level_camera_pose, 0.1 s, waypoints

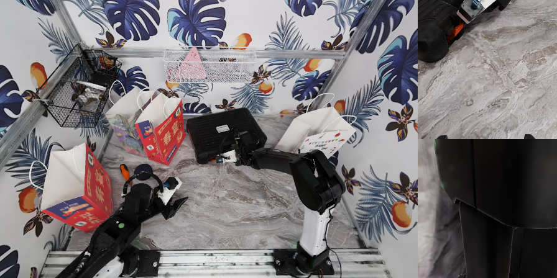R 140 766 532, -18 75 64, -23 -66 71, 28. L -96 685 283, 67 46 58, 65 1 -76, 56. Camera 808, 1 78 63, 100 -2 0
R535691383482575564477434571028 L476671321567546558565501424056

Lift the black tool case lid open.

R538697365497581558489442581000 L476671321567546559565501424057
